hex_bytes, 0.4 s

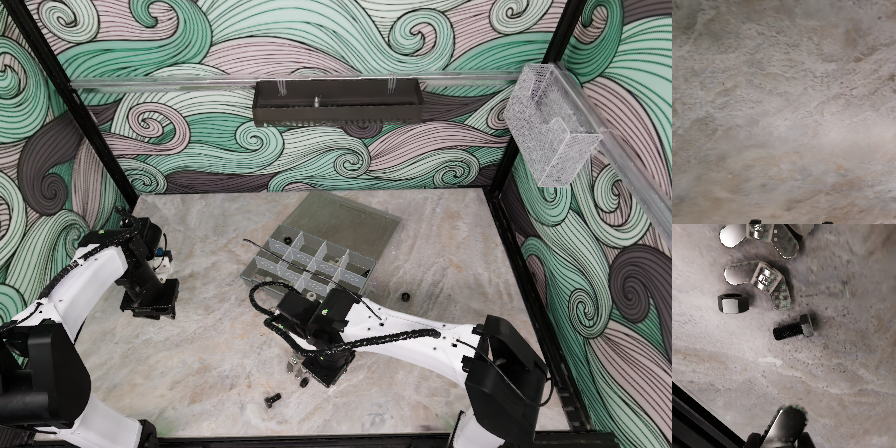R -23 778 283, -5 100 6, 61 -2 79, 19. L -385 765 395, 0 100 -2, 100 0 6, 31. Camera 881, -1 76 65, 100 2 0

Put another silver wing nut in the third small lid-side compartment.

98EA5681D7D18717BAFFF800800800800800800AD1
